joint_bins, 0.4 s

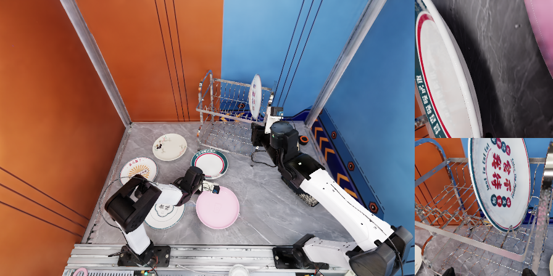R joints 31 73 70 -14 21 15, 382 -147 366, 96 14 -26, 10 -98 -16, 50. L joints -36 101 36 23 -10 81, 344 87 33, 70 -30 -65, -60 25 -76, 5. Camera -114 35 889, 64 3 -77, 1 -100 -2

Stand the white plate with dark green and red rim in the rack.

144 139 94 162 169 139 133 121 86 112 110 121 126 0
